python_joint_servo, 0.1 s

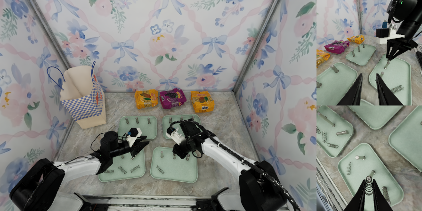R joints 25 78 49 -38 -18 -14, 249 -129 97, 19 45 -87, 70 -69 -19, 17. L joints -33 84 29 38 30 8, 284 21 151, 42 -87 -25, -90 -44 2, 30. Camera -103 -56 878, 64 1 -76, -3 -100 -3
right.servo_j([0.439, 1.361, 0.857, -0.667, -0.316, -0.253])
right.gripper.move(0.017)
left.servo_j([-0.573, 1.461, 0.510, 0.662, 0.523, 0.145])
left.gripper.move(0.030)

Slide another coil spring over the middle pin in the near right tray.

right.servo_j([0.453, 1.348, 0.841, -0.650, -0.296, -0.514])
right.gripper.move(0.000)
left.gripper.move(0.031)
